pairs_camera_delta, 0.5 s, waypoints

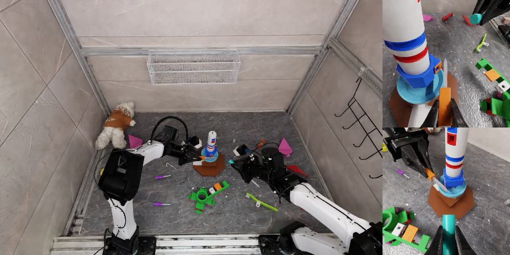R 188 159 824, -63 -9 77, 67 -57 48, 14. L 35 141 898, 89 31 33, 1 72 -70, 14. Camera 897, 0 -64 -77

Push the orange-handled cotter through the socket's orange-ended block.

R: grip=-14 | L: position x=+12 y=-20 z=+9 rotation rx=+3.8 ry=-1.0 rz=-1.7 grip=-14
